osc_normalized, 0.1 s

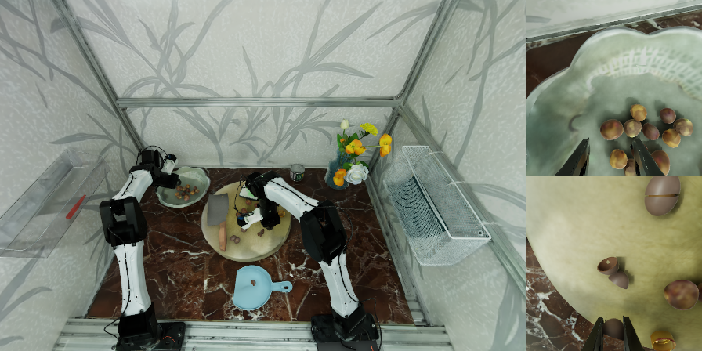R 333 -84 95, -7 -4 -100, 97 21 -8, 20. L 597 347 71, 52 -16 -84, -27 -96 1, 39. Camera -112 -62 888, 67 -1 -75, -3 -100 -2

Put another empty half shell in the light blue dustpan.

[-0.086, 0.021, -0.001, 0.008, 0.004, 0.001, 0.67, -0.025, -0.048, 0.062, 0.005, -0.004, -0.055, 0.29]
